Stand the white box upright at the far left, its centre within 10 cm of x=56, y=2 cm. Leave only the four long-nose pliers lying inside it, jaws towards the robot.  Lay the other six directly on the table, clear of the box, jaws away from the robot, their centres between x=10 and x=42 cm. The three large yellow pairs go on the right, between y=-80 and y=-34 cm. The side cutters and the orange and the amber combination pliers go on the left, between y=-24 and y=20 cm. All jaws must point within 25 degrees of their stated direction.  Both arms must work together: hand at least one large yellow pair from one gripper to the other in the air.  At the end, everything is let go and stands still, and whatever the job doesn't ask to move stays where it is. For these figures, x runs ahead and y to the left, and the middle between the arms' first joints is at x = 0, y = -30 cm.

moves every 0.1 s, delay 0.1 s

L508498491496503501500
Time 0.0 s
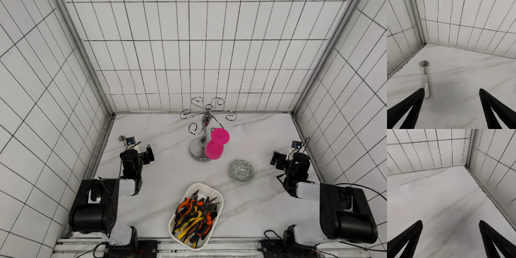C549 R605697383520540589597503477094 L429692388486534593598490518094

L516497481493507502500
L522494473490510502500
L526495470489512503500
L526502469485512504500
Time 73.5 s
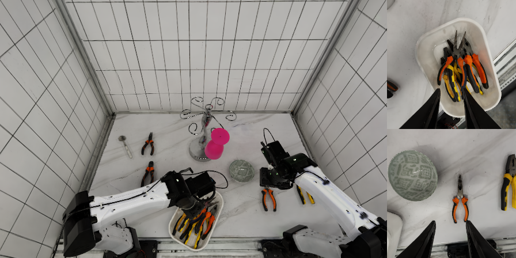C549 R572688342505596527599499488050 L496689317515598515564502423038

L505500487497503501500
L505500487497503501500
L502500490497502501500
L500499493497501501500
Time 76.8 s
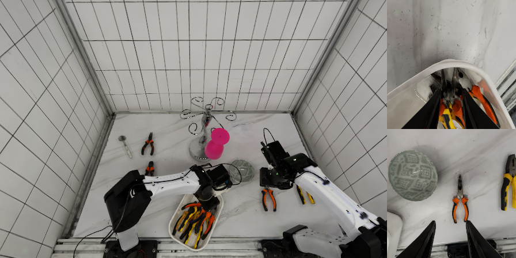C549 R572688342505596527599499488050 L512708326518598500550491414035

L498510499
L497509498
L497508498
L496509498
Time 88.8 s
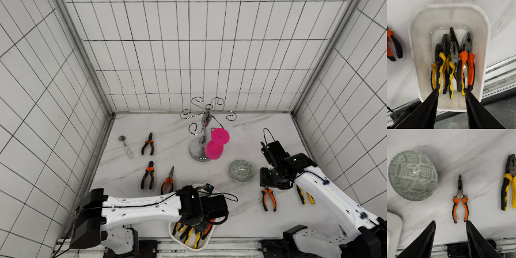C549 R572688342505596527599499488050 L499691307505598519588505454044

L504496492
L504495492
L504496491500502502500
L503496494
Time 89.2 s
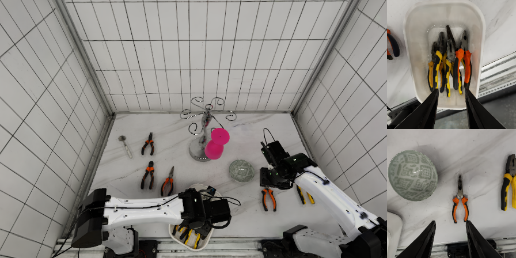C549 R572688342505596527599499488050 L500691305505598519588505453044

L501496496
L500496498
L500496498
L499496498
L499497498
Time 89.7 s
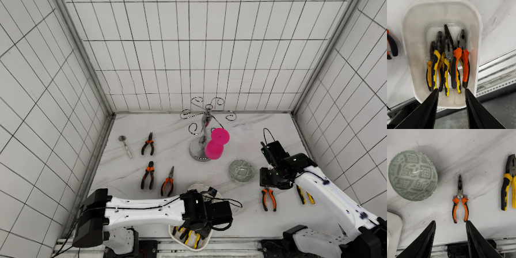C549 R572688342505596527599499488050 L501691304505598519588505452044

L499497498
hold
hold
hold
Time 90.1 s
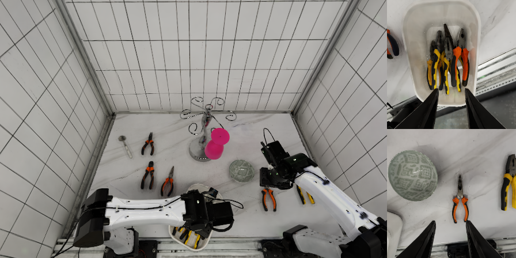C549 R572688342505596527599499488050 L501690303504598519587506452044

hold
hold
hold
L506508503499504505490
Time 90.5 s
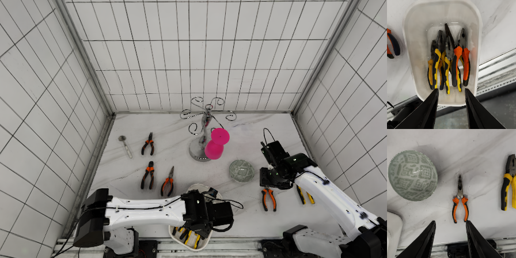C549 R572688342505596527599499488050 L501690303503598519587506452044

L510515505498508510490
L512522507497511514484
L509524506496513516490
L502524507497510511495
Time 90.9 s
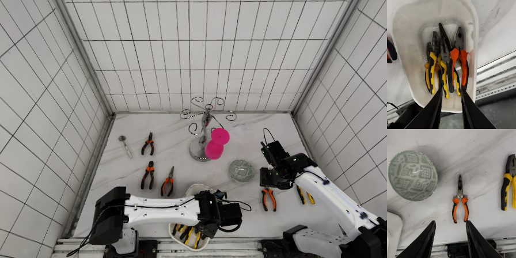C549 R572688342505596527599499488050 L505695304494598518583514446028

L498524506497507506500
L495522505498504502500
L495522505498503501500
L496521504
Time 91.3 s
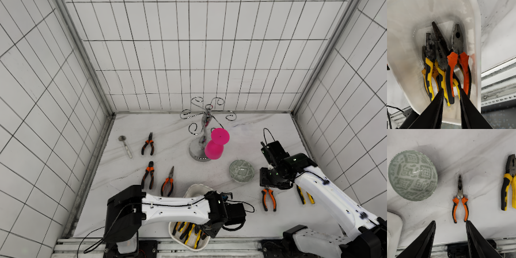C549 R572688342505596527599499488050 L505701306489598517579519441026

L497519504
L497515502
L497513502
L496514502
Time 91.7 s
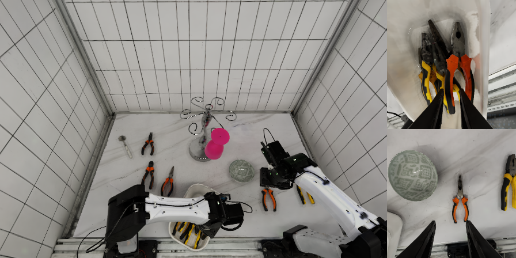C549 R572688342505596527599499488050 L505705307489598516578519441026

L495515502
L495516502
L496514502
L497512501
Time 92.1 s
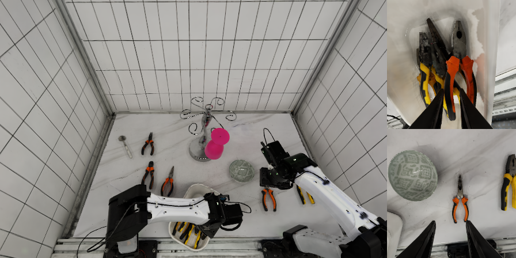C549 R572688342505596527599499488050 L504707307489598517578519441026

L497510501
L497508500
L497507500
L497507500
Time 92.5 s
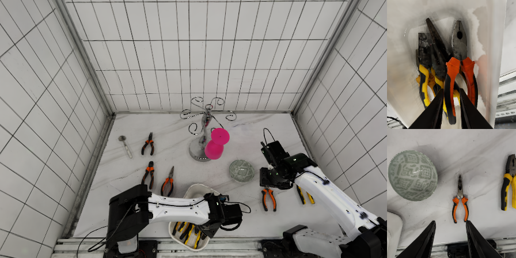C549 R572688342505596527599499488050 L504708307489598517578519441026

L497507500
L497506499
L498504498
L499502498
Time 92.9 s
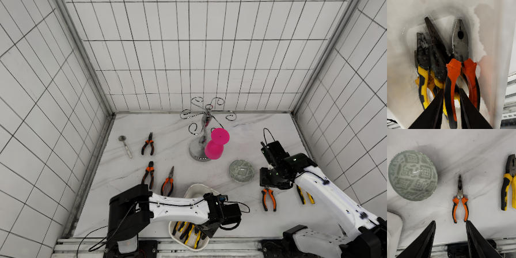C549 R572688342505596527599499488050 L504709308489598516578519440026

hold
hold
hold
hold
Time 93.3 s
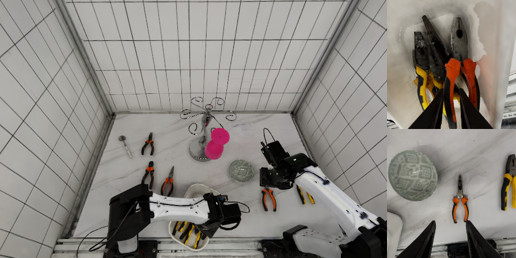C549 R572688342505596527599499488050 L504710308489598515578518440026

L497500500
L496499501
L497499502500499500474
L499498502501499500474
L501499499500500499485
L503499499500501498485
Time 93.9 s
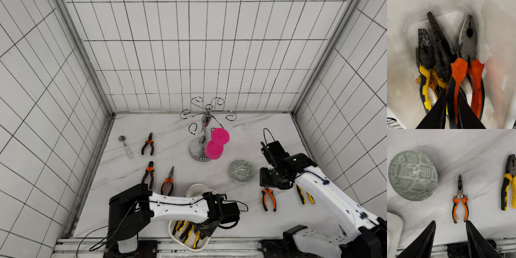C549 R572688342505596527599499488050 L502710308487598515578519441015

L503499499500501498485
L502496499497500494490
L501493499494499489490
L500488500492497485490
L499483499491497484490
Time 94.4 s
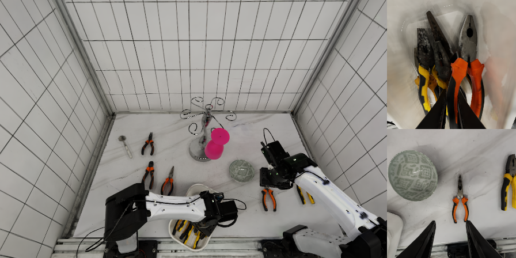C549 R572688342505596527599499488050 L502710308492599512580513441015

L499478500491497483490
L500474500491497482490
L504465500492497483490
L509457500494498484490
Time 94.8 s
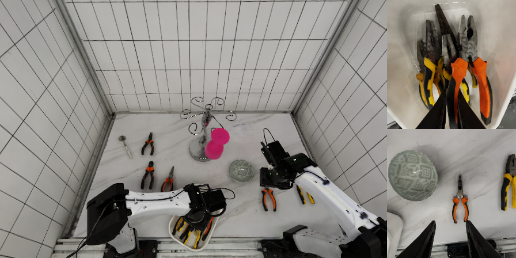C549 R572688342505596527599499488050 L499706308505600501584497445015

L511451499495500485490
L513446499495500485490
L512456500497500487490
L509469500499500491490
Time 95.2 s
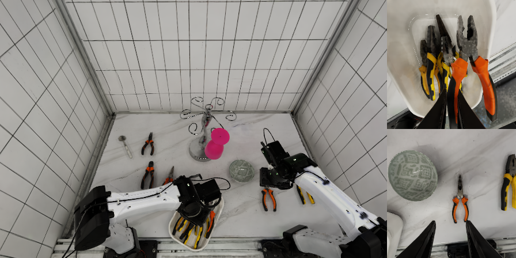C549 R572688342505596527599499488050 L500696308515599496584484447015

L506481500500500494490
L506484501500500495490
L508484503501500494490
L509484503502500493490
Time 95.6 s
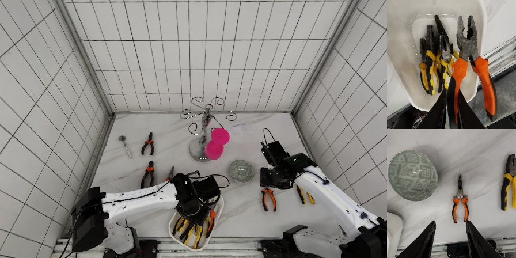C549 R572688342505596527599499488050 L499693307516598493584482448015

L509485504502500493490
L507489503502500495490
L505493502501500497490
L503498501
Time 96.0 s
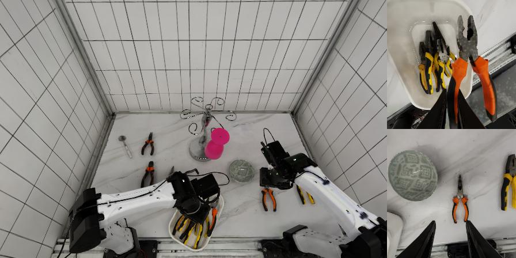C549 R572688342505596527599499488050 L501690308521598494583479448015

hold
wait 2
L489501511502498500490
L478501521503495500490
L468502528504493500490
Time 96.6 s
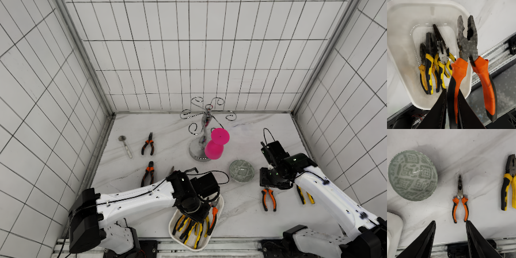C549 R572688342505596527599499488050 L501689310523597495583478449015

L462505528504493502490
L461508526504495503490
L462509524504496504490
L461510523503496505490
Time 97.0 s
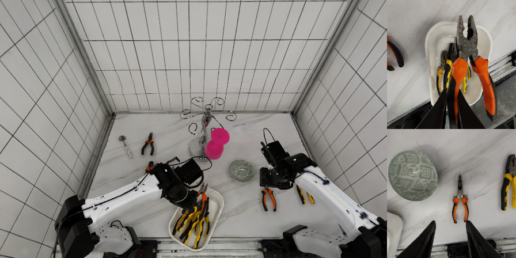C549 R572688342505596527599499488050 L490688320525597502588478457015

L460509523503496505490
L463509520503497505490
L461510518503497505490
L461511517502497505490
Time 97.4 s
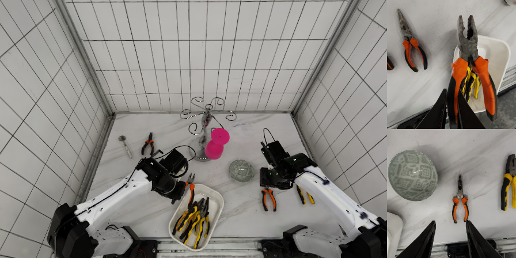C549 R572688342505596527599499488050 L479688329524597509591481464015

L465511514501498504490
R488500494500501501500 L464512513502498504490
R477500488499502501500 L463512512502498503490
R475501486499503501500 L468511510502498503490
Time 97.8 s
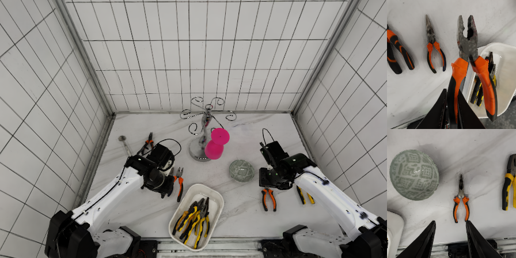C549 R570688341504596527599499489050 L467689335521597513594484470015

R475501485499506501500 L469510511502498502490
R474501484499509500500 L468511512502499501490
R478500487499508500500 L471511510502499501490
R476499487500510500500 L470511509502499501490
